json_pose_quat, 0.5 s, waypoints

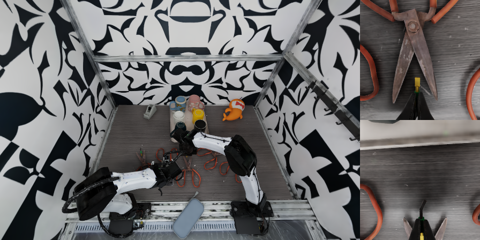R 310 12 29, 19 3 -98, 2 -100 -3, 6. L 161 138 23, 35 -3 -94, -8 -100 0, 6. Camera -126 69 901, 63 -2 -78, -1 -100 1
{"right": {"position": [0.310, 0.012, 0.029], "rotation": [0.013, -0.995, -0.006, -0.097], "gripper": 0.006}, "left": {"position": [0.161, 0.138, 0.023], "rotation": [0.008, 0.983, -0.040, 0.179], "gripper": 0.006}}

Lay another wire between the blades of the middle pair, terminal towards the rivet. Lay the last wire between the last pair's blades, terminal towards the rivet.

{"right": {"position": [0.305, 0.008, 0.015], "rotation": [0.001, -0.996, -0.008, -0.085], "gripper": 0.000}, "left": {"position": [0.159, 0.142, 0.017], "rotation": [0.005, 0.984, -0.039, 0.174], "gripper": 0.000}}
